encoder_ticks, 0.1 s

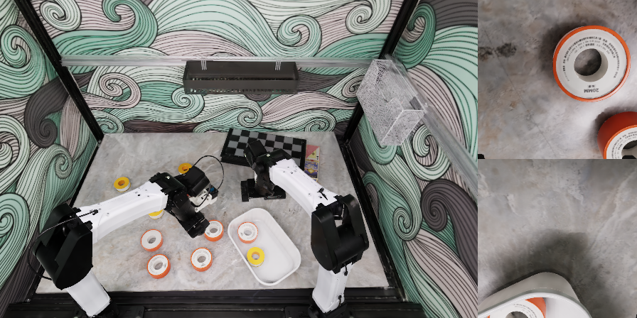R joints 26 105 86 -61 3 21, 344 -144 123, 19 3 -98, 10 -100 -1, 91. L joints -40 99 74 -56 1 7, 263 79 98, 11 -11 -99, -74 -67 -1, 83. Camera -131 -65 888, 64 0 -77, 0 -100 1
2347,3237,3027,1349,2085,2284,91,1593,3175,2892,1407,2060,2133,83

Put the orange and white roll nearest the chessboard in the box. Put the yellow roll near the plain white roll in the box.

2415,3285,3082,1302,2068,2212,92,1675,3115,2817,1471,2088,2206,83
